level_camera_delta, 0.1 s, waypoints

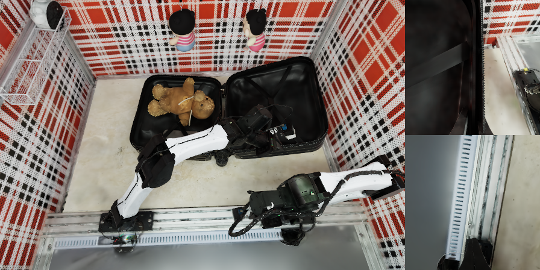R 161 788 147, -36 93 -8, -20 1 98, 0. L 274 741 378, 83 56 -5, -6 0 -100, 7. Camera 930, 0 86 50, 100 1 0

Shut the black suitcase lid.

R500501500500499500500 L494449510505499485494
